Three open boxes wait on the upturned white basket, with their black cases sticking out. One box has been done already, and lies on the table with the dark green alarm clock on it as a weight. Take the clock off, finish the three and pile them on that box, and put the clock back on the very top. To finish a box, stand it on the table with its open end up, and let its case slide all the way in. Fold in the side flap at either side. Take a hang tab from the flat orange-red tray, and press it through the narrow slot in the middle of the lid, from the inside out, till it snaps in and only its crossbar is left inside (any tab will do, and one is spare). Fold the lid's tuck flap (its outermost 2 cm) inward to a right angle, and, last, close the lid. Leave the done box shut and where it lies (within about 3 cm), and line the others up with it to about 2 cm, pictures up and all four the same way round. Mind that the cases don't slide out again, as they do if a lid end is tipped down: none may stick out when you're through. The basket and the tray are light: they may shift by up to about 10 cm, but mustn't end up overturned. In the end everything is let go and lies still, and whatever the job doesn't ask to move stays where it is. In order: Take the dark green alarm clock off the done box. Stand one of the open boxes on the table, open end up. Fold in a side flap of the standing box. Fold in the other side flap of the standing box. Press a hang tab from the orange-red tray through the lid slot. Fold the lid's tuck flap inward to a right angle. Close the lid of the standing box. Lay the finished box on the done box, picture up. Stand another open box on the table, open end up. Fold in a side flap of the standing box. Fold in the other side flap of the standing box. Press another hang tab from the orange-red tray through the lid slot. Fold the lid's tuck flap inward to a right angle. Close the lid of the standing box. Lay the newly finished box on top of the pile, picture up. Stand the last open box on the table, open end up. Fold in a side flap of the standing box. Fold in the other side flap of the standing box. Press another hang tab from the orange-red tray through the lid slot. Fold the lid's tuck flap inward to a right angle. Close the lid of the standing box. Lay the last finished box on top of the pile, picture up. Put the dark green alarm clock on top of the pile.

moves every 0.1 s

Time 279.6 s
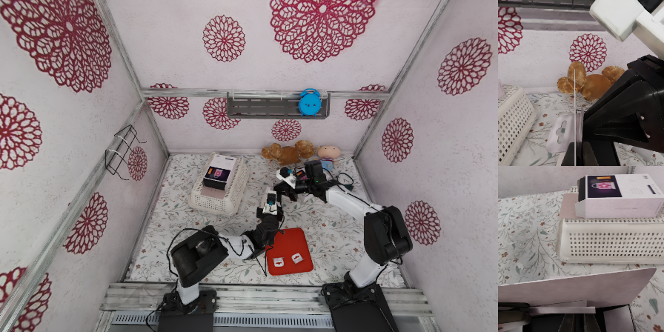C550 R527686381412544518522504598006 L525682371517504598598497483005

R497499500 L504509498498502503496
R497499500 L504509498498502503496
R497499500 L504509498498502503496
R497499500 L504509498498502503496
R497499500 L504509498498502503496
R497499500 L504509498498502503496
R497500500 L504509498498502503496
R497499500 L505509498498502503496
R497499500 L504509498498502503496
R497499500 L504509498498502503496
R497500500 L504509498498502503496
R498500500 L505509498498502503496
R496500501 L505509498498502503496
R494500501 L505509498498502503496
R494500501 L505509498498502503496
R495500501 L505510498498502503496
R495501501 L506510498498503503496
R496501501 L506510498498503503496
R496501501 L506510498498503503496
R496501501 L506510498498503504496
R496501501 L506511498498503504496
R496501501 L506510498498503503496
R496501501 L506511498498503504496
R496501501 L506511498498503504496
R496501501 L506511498498503504496
R496501501 L506510498498503504496
R496501501 L506511498498503504496
R496501501 L506511498498503504496
R496501501 L506511498498503504496
R494501501 L506511498498503504496
R492502502 L506511498498503504496
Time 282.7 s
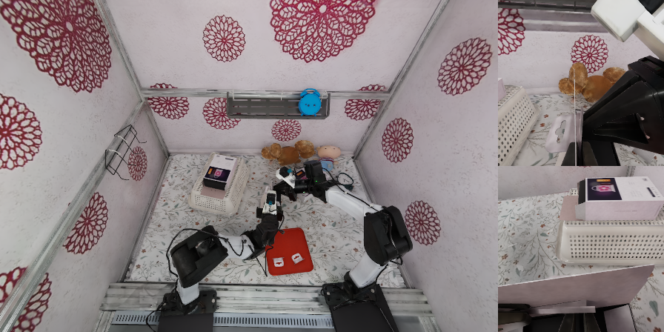C550 R527685381412543518522504598006 L524681371516504599599497484005

R492502502 L506511498498503504496
R493502502 L507511498498503504496
R494502502 L507511498498504504496
R494502501 L507511498497504504496
R494502501 L508511498497504504496
R494502501 L508511498497504504496
R494502501 L508511498498504504496
R494502501 L508511498498504504496
R494502501 L508511498498504504496
R494502501 L508511498497504504496
R494502501 L508511498497504504496
R494502501 L508511498498504504496
R494502501 L508511498498504504496
R494502501 L508511498498504504496
R494502501 L508511498497504504496
R498502501 L508511498497504504496
R501503500 L508511498497504504496
R504503499 L508511498498504504496
R507503498 L508511498497504504496
R511503498 L508511498497504504496
R514503497 L508511498497504504496
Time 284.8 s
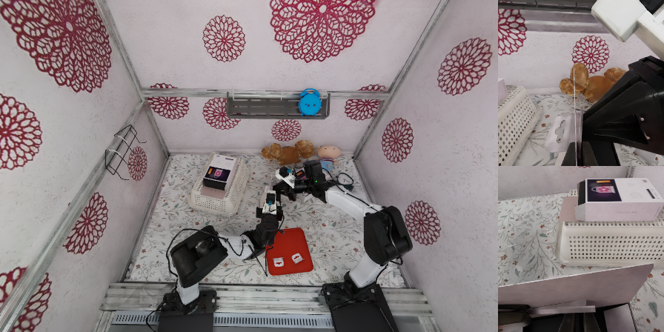C550 R527685381412543518521503598006 L524681371516503599599497484005

R516503496 L508511498497504504496
R518504495 L507512498497503504496
R516506495 L506512498497503504496
R516508494 L505513498497502504496
R517509494497500498500 L503513499497501504496
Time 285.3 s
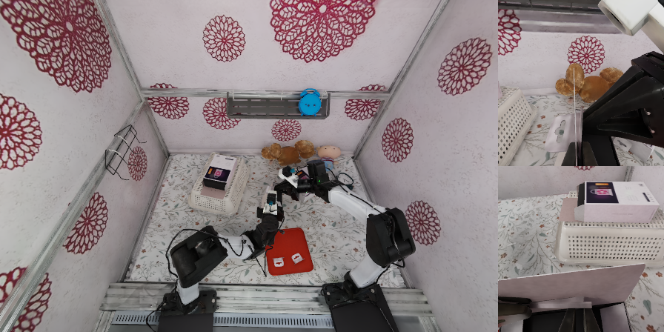C550 R529683381411542519521501598006 L526681371519503598598497481005

R516509494497500498500 L503513499497501504496
R514510495497500498500 L502513500497500504496
R512513495496500497500 L501511500498500503497
R513531498490503493500 L498508502
R514544500486505490500 L498508502499498502498
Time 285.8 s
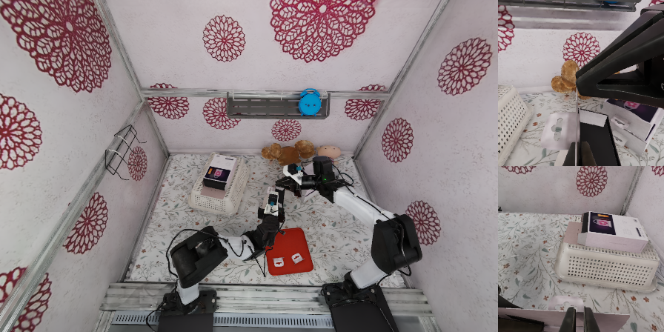C550 R529672379407531518515489598006 L527682370521505598598497479003

R515553501483506488500 L497508502499498503498
R515554501482507488500 L496508502499497503498
R514553500481507488500 L496508502499497503498
R512548497481507489500 L496507502499497503498
R510540493483506490500 L496508502499497503498
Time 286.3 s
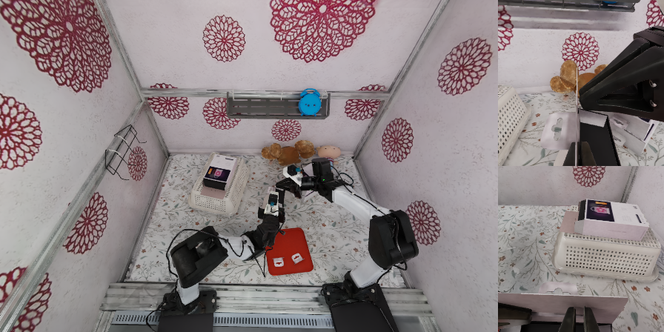C550 R531679381409536519518493598006 L528682370522505597597497478003

R508528492486504492500 L495508502499497503498
R507521492488503494500 L493508503499496503498
R505515493490502496500 L492507504499496503498
R504513493491501497500 L492507504499495503498
R504512493492501497500 L492508504499495503498
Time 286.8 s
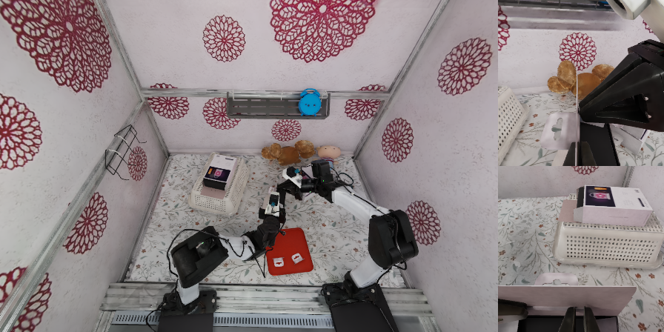C550 R532682381411540520520497598006 L529682370524505597597497477003

R503511493493501498500 L492507504499495503498
R502509494494500498500 L491507504499495503498
R500506494495499499500 L490507504499495503498
R498502495497498500500 L489508505499495503498
R497496498 L486507506499493502498
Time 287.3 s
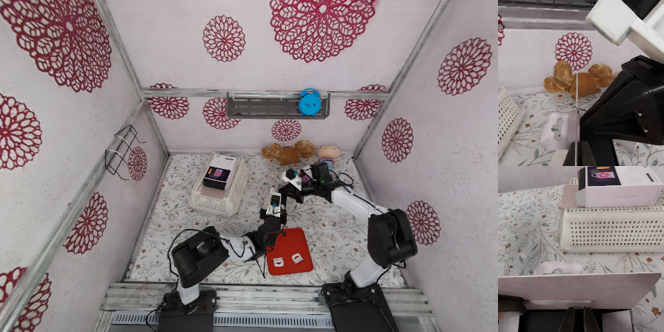C550 R534687379413546517522506597006 L530682369526504597597498474003

R497491501504499503500 L486507506499493502498
R497489503505499503500 L486507506499493502498
R498489503505499503500 L486507506499493502498
R498489503505499503500 L486507506499493502498
R498490503504499503500 L486507506499493503498
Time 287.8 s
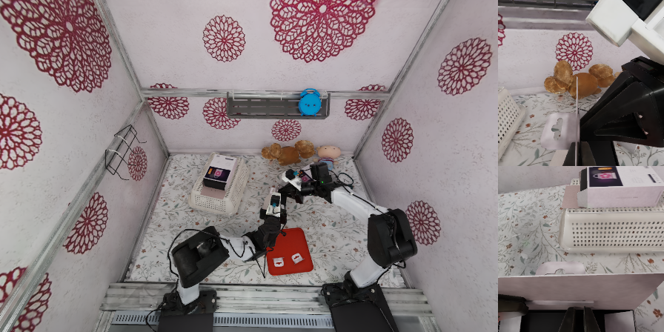C550 R533687379412545517521505598006 L530682369525504597597498475003

R499491502504499502500 L487507506499494502498
R499492502503500501500 L487507505499494502498
R500494501 L488507505499494502498
R500495501 L488507505499494502498
R500495501 L488507505499494502498
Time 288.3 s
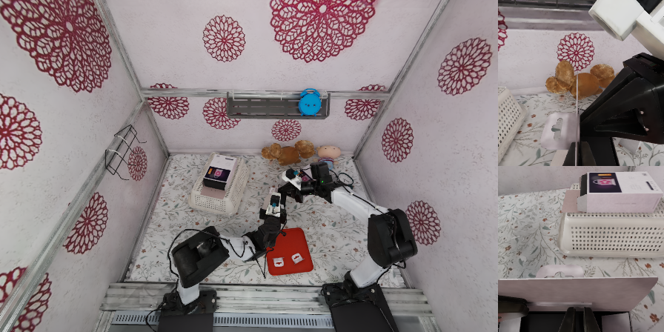C550 R533686379412544517520503598006 L530682369524504597597498476003

R500496500 L488507505499495502498
R500498500 L488507505498495502498
L489507505498495502498
L489507505498495502498
R500501500 L488507505499495502498
R499503501 L488507505498495502498
R499505501 L488507505498495502498
R498507501 L488507505499495502498
R497509501 L488507505498495502498
R497511501 L488507505498495502498
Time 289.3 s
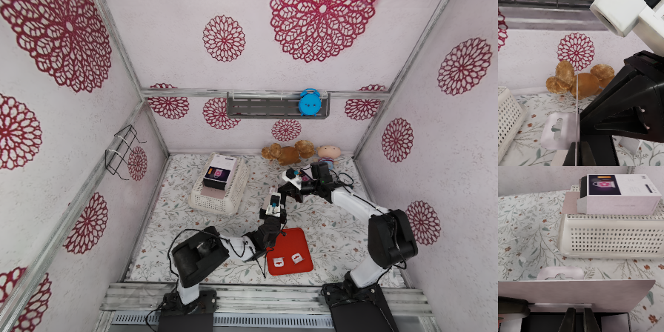C550 R533685379411543518520502598006 L529682369524504597597498476003

R497511501 L489507505498495502498
R497511501 L489507505498495502498
R501511500 L489507505498495502498
R504511499 L489507505498495502498
R505511499 L489507505498495502498
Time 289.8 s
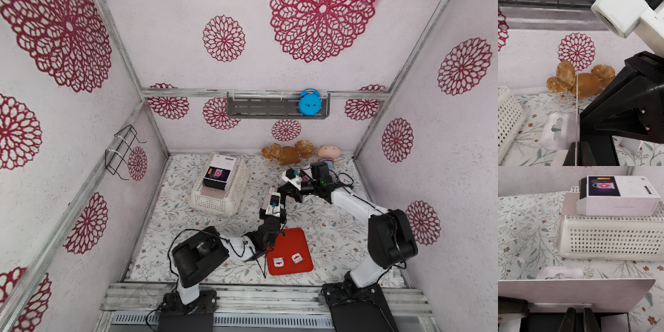C550 R533685379411542518520501598006 L529682369524504597597498476003

R507511498 L489507505498495502498
R510510497 L489507505498495502498
R509510496 L489507505499495502498
R508510497 L489507505499495502498
R507511497 L488507505499495502498
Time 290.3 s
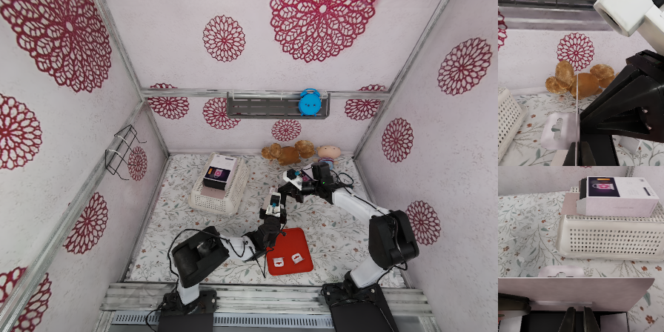C550 R533685379411542519520500598006 L530682369525504597597498476003

R506512497497499499500 L488507505498494502498
R506512496497499499500 L488507505498494502498
R506512496496500499500 L488507505499494502498
R504512497496500499500 L488507505499494502498
R502509498497500499500 L488507505498494502498
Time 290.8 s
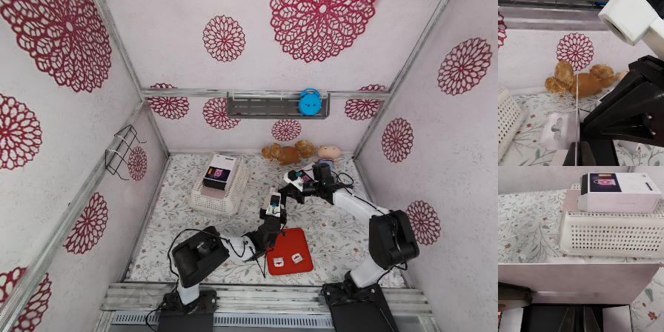C550 R535687378411543517520501598006 L530682369525504597597498475003

R501505499 L488507505498494502498
R501504500 L487507505498494503498
R501504500 L487507505498494503498
R500504501 L487507505498494503498
R500503501 L487507505498494503498
R500503501 L487507505498494503498
R500502501 L487507505498494503498
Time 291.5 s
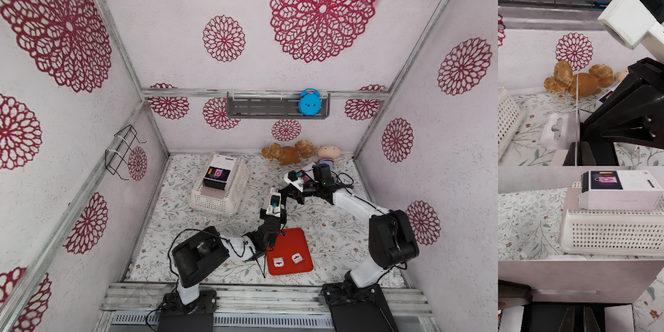C550 R535687378411543517520502598006 L530682369525504597597498475003

L487507505499494502498
L486507505498493503498
L486507505498493503498
L486507506498493503498
L486507506499493502498
R502491500 L485504504499492502498
R504483499 L484502502499490502498
R503475499500499498500 L481502503498488502498
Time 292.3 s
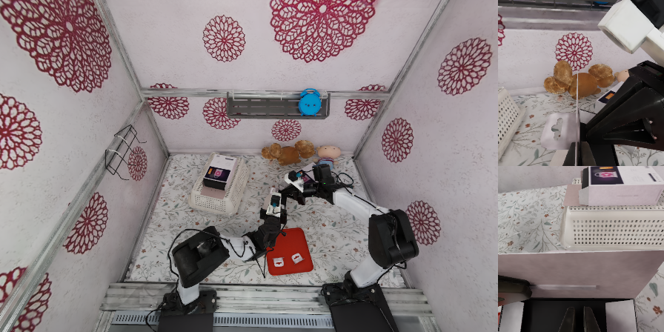C550 R536688378412544516520505598006 L530682369525504597597498475003

R501466500501497496500 L478502503498487502498
R496465499502495493500 L474503505499486502498
R494471497500493489500 L471503505499485502498
R492483494498492485500 L469503504499484502498
R491494493496492482500 L468504504499484502498
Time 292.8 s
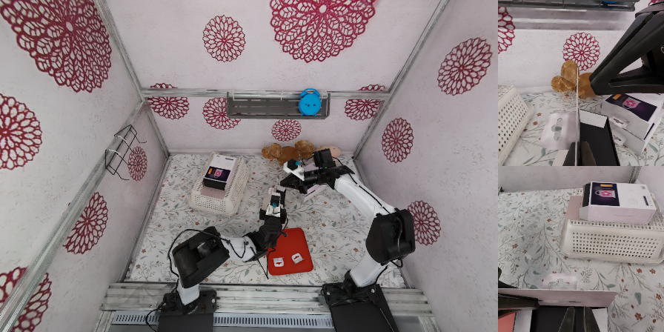C550 R534674381414550512514500599006 L528682369519505598598499481003

R490499490495493480500 L467505503499484502498
R491498489496493480500 L467506502498484501498
R491496490497495481500 L467506502498486501498
R491497491497497483500 L469507502498489501498
R492500492497498485500 L471507502498491502498
